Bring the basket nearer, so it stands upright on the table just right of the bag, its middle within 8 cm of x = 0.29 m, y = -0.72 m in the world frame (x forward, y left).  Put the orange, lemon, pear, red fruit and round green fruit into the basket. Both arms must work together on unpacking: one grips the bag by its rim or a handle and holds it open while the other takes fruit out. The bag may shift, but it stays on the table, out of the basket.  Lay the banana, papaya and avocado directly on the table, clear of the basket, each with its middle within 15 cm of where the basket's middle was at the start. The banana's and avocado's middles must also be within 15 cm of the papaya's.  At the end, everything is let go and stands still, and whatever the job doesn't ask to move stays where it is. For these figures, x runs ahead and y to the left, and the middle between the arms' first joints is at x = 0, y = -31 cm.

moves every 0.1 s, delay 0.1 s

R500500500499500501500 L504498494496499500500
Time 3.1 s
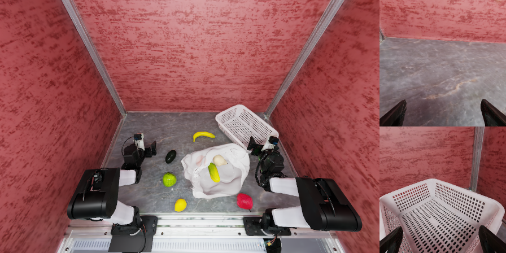C551 R605659358517508598598508482091 L442676364505534594600492497091

R501500500498501502500 L508496487493499499500
R503498500492503506500 L514491476487497498500
R505495500487505510500 L520488468482496497500
R507494500482507514500 L522494462477494497500
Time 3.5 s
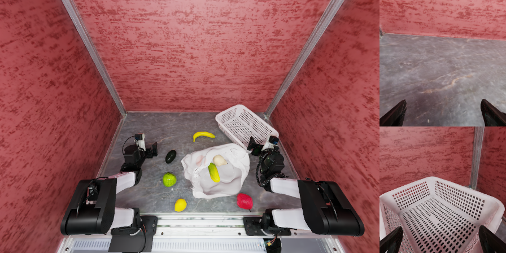C551 R605658358517511598598510482091 L445674359506539592600492497091

R508504499476508516500 L519500460472492497500
R508520496470509518500 L516508456469491498500
R509528493467509518500 L514512453468490498500
R509528490467509518500 L514513450468490499500
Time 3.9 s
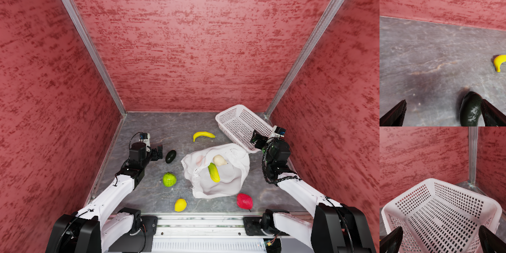C551 R606651360519526594594521475091 L455669349506557582599488501091

R509524488469509518500 L513511450469490499500
R509522487470510518500 L513508450471489499500
R507523487470509519500 L512506450472489499500
R505525487470508519500 L513508450472489500500
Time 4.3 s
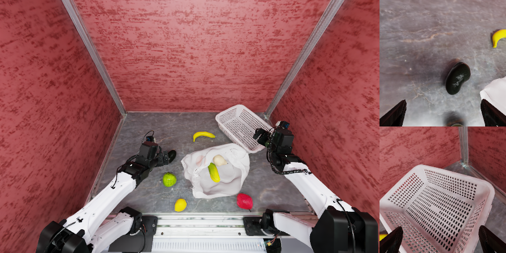C551 R609651360521551583588528461091 L464671336505577563599487508091

R503524486470508519500 L512509451472489500500
R502522485471508519491 L512511451472489501500
R501520485473507518491 L510510454475489501500
R500519484478506515495 L506507464481491501500
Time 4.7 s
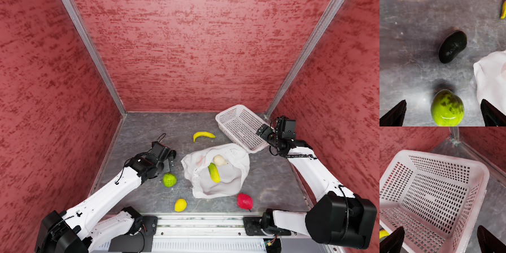C551 R611654360517572567579531447085 L471673323502591542598490517091

R499518484480505514494 L505505469483492500500
R498516485481505512494 L505503473485493499500
R499512489483504511500 L508502476487495499500
R499510489485504510500 L507501478489495499500
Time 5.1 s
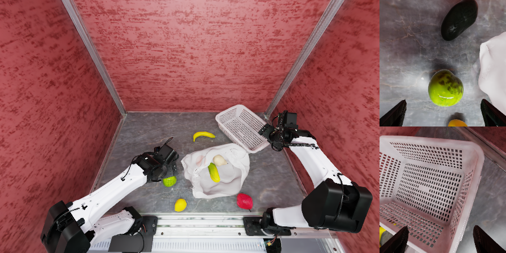C551 R612657359511584553573530438078 L474676315500596527597493524091

R498509489489503508500 L504500484492496500500
R499510489485504510495 L501498490494497500500
R500511490481505513495 L499497494496498500500
R502512492477507516492 L499496495497499500500
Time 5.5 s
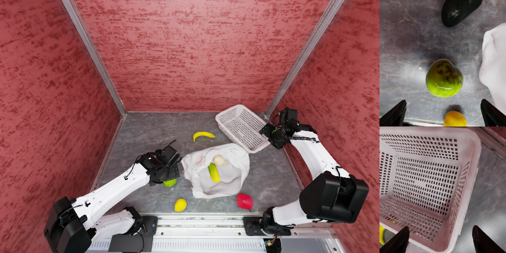C551 R613658358507589546569529434075 L476677311500598521596494527091

R501515487475508518495 L498496496
R497514482479506515500 L498496496
R495513480479505514500 L498497497
R495512480479505514500 L499498498
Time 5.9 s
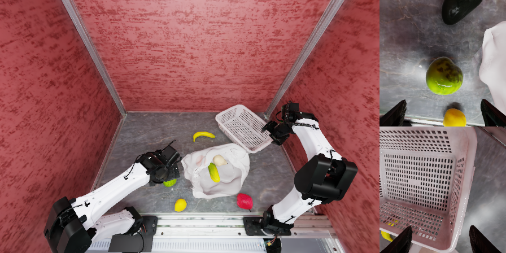C551 R615660360497596529560525424068 L476676310501598519596494527091

R496509485483504511500 L499499498
R495509484487503508500
R493506482490502506500
R494503486493501505500
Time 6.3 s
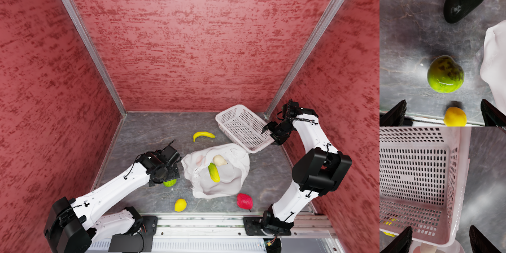C551 R616662359490598519556521420068 L475676310500598518596495527091

R495503489495501504500
R496503491495501503500
R497502492496501502500
R499502495497500501500
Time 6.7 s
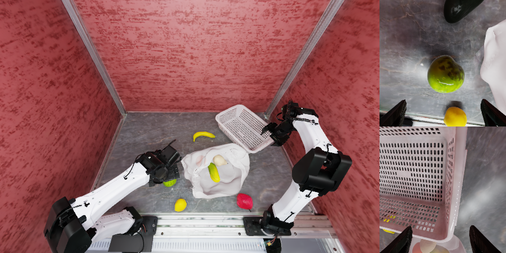C551 R615662357488598516555520419068 L475676310500598518596495527091

R500502498
R500501500
hold
hold
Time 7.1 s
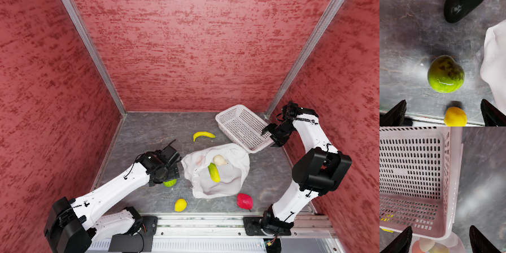C551 R614662356487598514554519418068 L475676310500598518596495527091

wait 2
R503511502500502500500 L501505502
R507522503500503500500 L502509503
R507534505500503500500 L504524507
R506539505 L505536508
R503530506 L503536505
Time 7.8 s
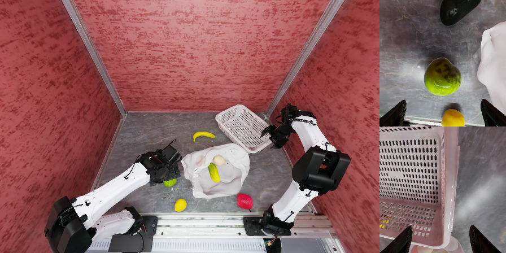C551 R615668356487598513553518417068 L476678311501598519596494527091

R501525508 L503532506
R500522509503501499500 L504526508
R499524508 L503527507
R499520506 L501522505
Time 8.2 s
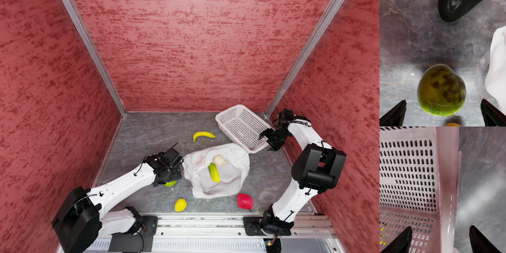C551 R616676357487598513552518417068 L478686312501598518596494527091

R499513504 L500519504
R499506502 L499517504
R499504501 L497519502
R498504499 L496519500
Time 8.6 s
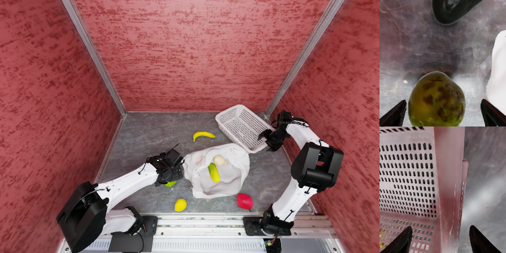C551 R617679359487598514552519417068 L479690314501598520596493528091

R498504498 L496518500
R498504498 L496518500
R498501500 L496518500
L496515499
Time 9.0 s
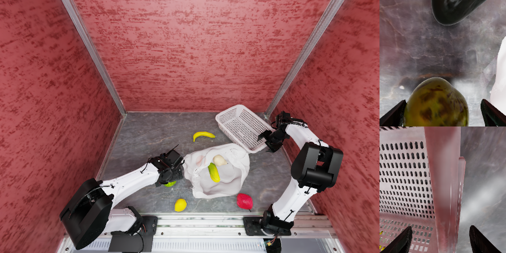C551 R616680358487598514551519416068 L479693315501598520596493528091

R499498501 L496512498
R499498500 L496510498
R499498500500500500495 L495509497499501502495
R500498500500500500495 L495509496498501502495
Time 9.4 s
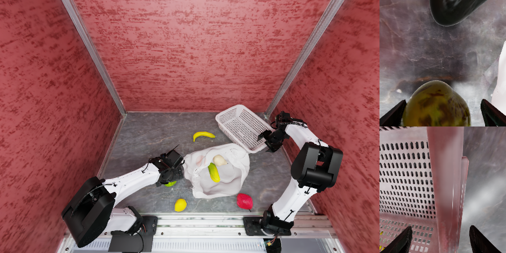C551 R616680358487598514551519416067 L479694316502598520596493528090

R500498500500500500494 L495510496498501502494
R500498500500500500494 L495508497498501502494
R500498500500500500494 L497505498499501501494
R500499500500500500494 L499501499500500500494
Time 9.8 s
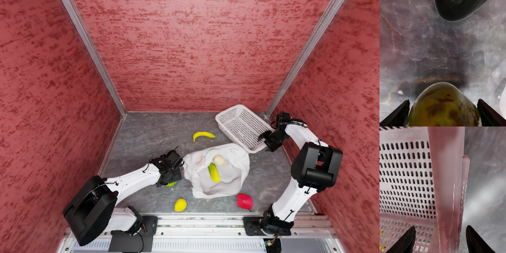C551 R616680358487598514551519416059 L478697315500598519596494528082

R500499500500500500494 L500500500500500500494
R500499500500500500494 L500500499500500500494
R500499500500500500494 L500500499500500500494
R500499500500500500494 L499500499500500500494
